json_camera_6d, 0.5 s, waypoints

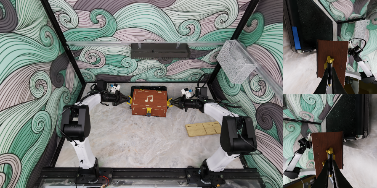R 203 55 877, -83 -2 56, 43 62 65, 10. L -95 34 900, 89 9 45, 42 -57 -71, 10. Camera 871, 0 -65 -76
{"right": {"position": [0.203, 0.055, 0.877], "rotation": [0.365, -0.781, 0.506, 0.431, 0.624, 0.652], "gripper": 0.010}, "left": {"position": [-0.095, 0.034, 0.900], "rotation": [-0.191, -0.820, 0.540, 0.417, -0.566, -0.712], "gripper": 0.010}}

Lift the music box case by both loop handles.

{"right": {"position": [0.211, 0.001, 0.935], "rotation": [0.316, -0.786, 0.531, 0.447, 0.617, 0.648], "gripper": 0.000}, "left": {"position": [-0.092, -0.012, 0.945], "rotation": [-0.232, -0.811, 0.537, 0.435, -0.580, -0.689], "gripper": 0.000}}
